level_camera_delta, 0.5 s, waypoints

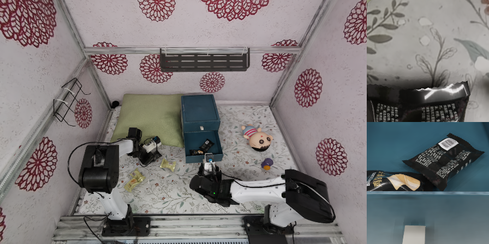R 108 768 366, -3 43 90, 100 -3 5, 41. L -181 864 460, 39 89 23, 63 -8 -78, 43. Camera 885, 0 77 64, 100 1 0

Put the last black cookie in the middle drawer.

R496495498502499503500 L505455435504509504498
